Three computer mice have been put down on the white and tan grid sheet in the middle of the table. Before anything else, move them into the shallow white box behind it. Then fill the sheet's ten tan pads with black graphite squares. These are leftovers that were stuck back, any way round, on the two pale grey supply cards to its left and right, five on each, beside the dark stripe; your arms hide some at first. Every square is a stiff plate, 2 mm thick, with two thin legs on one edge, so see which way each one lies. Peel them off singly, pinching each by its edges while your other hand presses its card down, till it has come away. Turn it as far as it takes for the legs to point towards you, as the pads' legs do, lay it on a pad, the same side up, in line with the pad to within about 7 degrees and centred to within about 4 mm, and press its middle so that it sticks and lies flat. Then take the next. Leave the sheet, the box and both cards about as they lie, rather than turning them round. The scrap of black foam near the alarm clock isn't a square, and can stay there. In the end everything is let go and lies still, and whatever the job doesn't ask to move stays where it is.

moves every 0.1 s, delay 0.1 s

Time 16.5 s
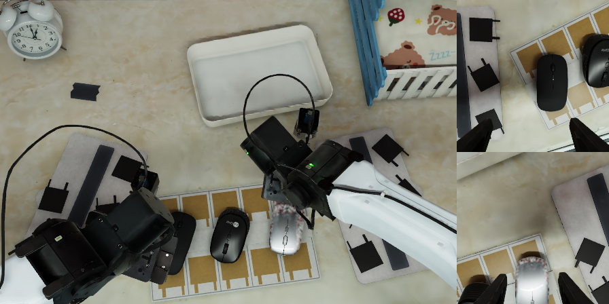C567 R532697322510594534598496482055 L468692295510593534595502468081

R496481481501502502507
R496488467500503502500
R497498459499504500509
R501505458498506499509
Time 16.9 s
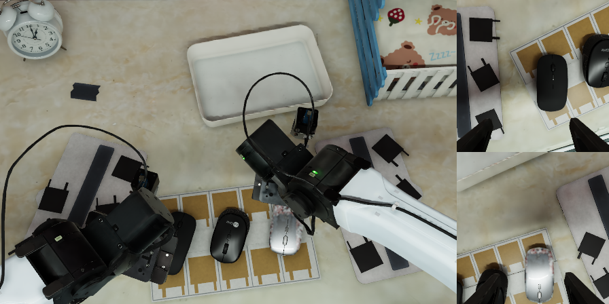C567 R528691318505593537598501482067 L468692295510593534595502468081

R506511467498506498510
R507512475499506498505
R509509485500506498500
R508505491500504498500
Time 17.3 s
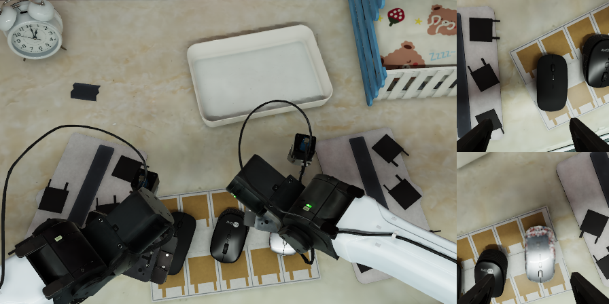C567 R527692309506593535598501479078 L468692295510593534595502468081

R507503495500503498500
R507503495500502498500
R507503495500502498500
R507503495500502497500
